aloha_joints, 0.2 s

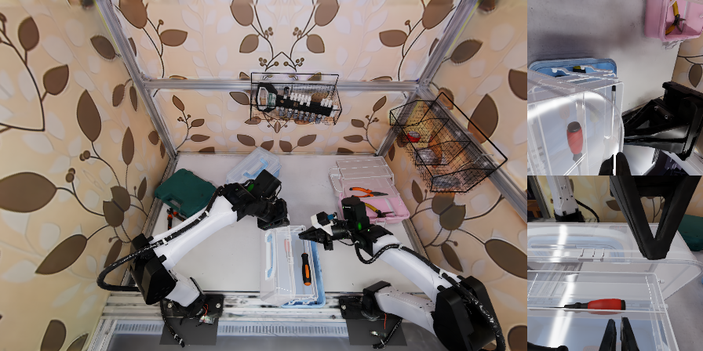R joints 22 65 33 -8 -66 -36, 181 -68 185, -4 96 -26, 100 4 -2, 0. L joints -47 85 81 -54 23 -58, 209 -9 227, 6 -62 -78, 7 -78 62, 0. Camera -130 60 882, 64 1 -77, 1 -100 0
[-0.818, 1.489, 1.419, -0.941, 0.395, -1.014, 0.00, 0.379, 1.129, 0.575, -0.140, -1.148, -0.628, 0.00]

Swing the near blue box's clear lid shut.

[-0.884, 1.579, 1.503, -0.980, 0.322, -1.087, 0.00, 0.364, 1.125, 0.536, 0.009, -1.142, -0.521, 0.00]
